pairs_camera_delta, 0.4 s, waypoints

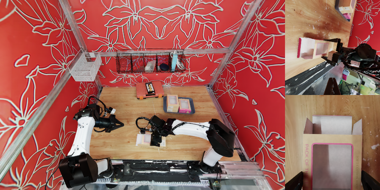R 65 305 816, -37 59 72, 10 -74 66, 93. L -127 184 711, 83 23 50, 51 -67 -54, 0. Camera 868, -4 -67 -74

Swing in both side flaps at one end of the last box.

R: position x=-2 y=+11 z=+13 rotation rx=-0.5 ry=+1.0 rz=-0.6 grip=+1 | L: rotation rx=-0.1 ry=+0.0 rz=-0.1
